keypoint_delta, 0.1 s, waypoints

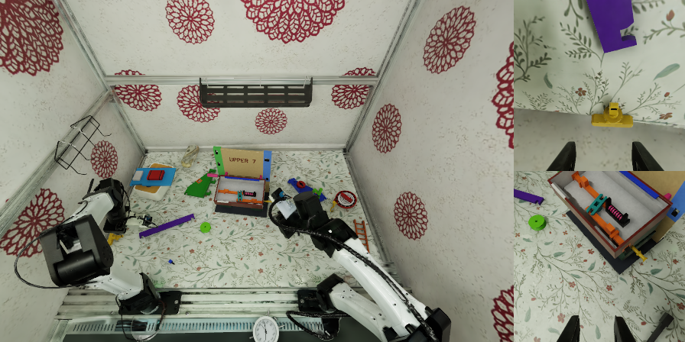R 70 674 357, -52 67 53, 72 1 69, 25. L -546 801 377, -34 94 1, 10 5 -99, 43. Camera 879, 0 77 64, 100 0 0

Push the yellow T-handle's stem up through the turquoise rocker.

R498497504496494502495493504 L499505495502498487501503496
